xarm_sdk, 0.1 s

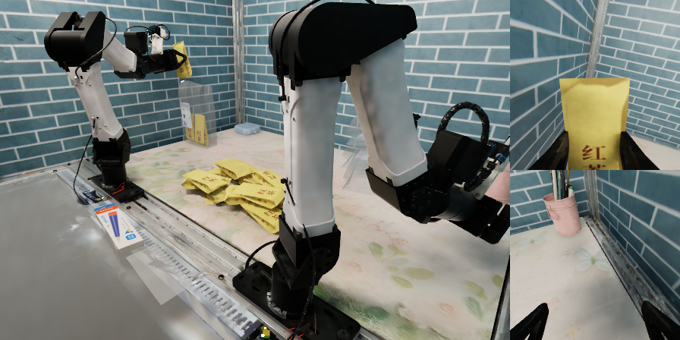R 347 -468 96, 89 -26 -37, -31 -95 -10, 92. L 372 499 326, 98 20 7, 18 -96 20, 50. Camera -292 -502 377, 67 63 -39, 68 -73 0
right.set_servo_cartesian([346.9, -468.2, 96.5, -165.6, -67.4, -31.5])
right.set_gripper_position(850)
left.set_servo_cartesian([372.2, 499.2, 326.2, 71.0, -77.6, 120.2])
left.set_gripper_position(456)

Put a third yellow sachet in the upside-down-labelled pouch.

right.set_servo_cartesian([346.9, -468.0, 96.4, -165.8, -67.4, -31.3])
left.set_servo_cartesian([397.5, 484.4, 341.4, -11.5, -81.9, 192.7])
left.set_gripper_position(355)
